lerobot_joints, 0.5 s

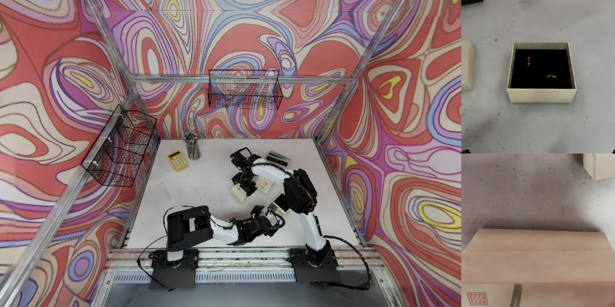R joints 40 128 102 -61 -9 86, 323 -1 46, -6 15 -99, -72 -70 -6, 86. L joints -78 106 46 30 -25 -14, 171 -128 81, 59 -66 -47, -75 -66 0, 91. Camera -112 67 907, 63 -1 -78, -1 -100 0
{"right_j1.pos": 40.4, "right_j2.pos": 128.3, "right_j3.pos": 102.4, "right_j4.pos": -61.1, "right_j5.pos": -9.3, "right_j6.pos": 85.8, "right_grip.pos": 94, "left_j1.pos": -78.3, "left_j2.pos": 106.2, "left_j3.pos": 45.5, "left_j4.pos": 29.7, "left_j5.pos": -25.4, "left_j6.pos": -13.9, "left_grip.pos": 99}

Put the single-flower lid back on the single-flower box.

{"right_j1.pos": 43.7, "right_j2.pos": 130.9, "right_j3.pos": 105.2, "right_j4.pos": -65.0, "right_j5.pos": -0.7, "right_j6.pos": 90.5, "right_grip.pos": 91, "left_j1.pos": -78.3, "left_j2.pos": 106.2, "left_j3.pos": 45.5, "left_j4.pos": 29.7, "left_j5.pos": -25.4, "left_j6.pos": -13.9, "left_grip.pos": 100}
